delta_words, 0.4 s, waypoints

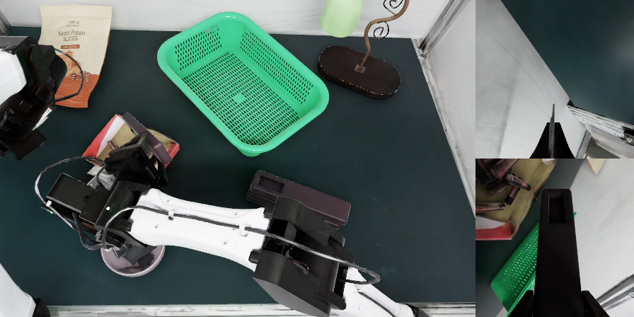R -136 589 329, 15 32 94, -41 -84 35, 47. L -416 588 309, -67 71 -22, 71 52 -47, 4. Camera 728, 4 88 47, 100 -5 0

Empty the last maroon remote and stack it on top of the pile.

R right 4 away 2 tipaway 3 cw 2 tipright 3 close 45 L up 1 near 2 tipaway 0 close 4
